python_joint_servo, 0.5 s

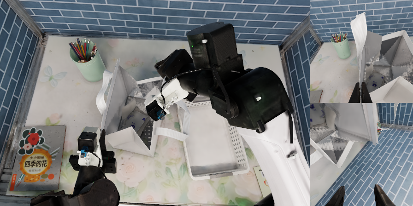R joints 34 111 134 -69 -10 -111, 391 -17 359, 49 52 -70, 34 63 70, 45. L joints -63 57 50 -32 -57 -31, 240 140 275, 94 1 -34, -1 -100 -6, 3. Camera 147 -1 796, 34 1 -94, 6 -100 1
right.servo_j([0.597, 1.938, 2.346, -1.204, -0.171, -1.937])
right.gripper.move(0.045)
left.servo_j([-1.098, 0.998, 0.868, -0.553, -1.003, -0.543])
left.gripper.move(0.003)

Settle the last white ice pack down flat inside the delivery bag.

right.servo_j([0.724, 2.037, 2.325, -1.126, -0.004, -1.869])
right.gripper.move(0.046)
left.gripper.move(0.000)
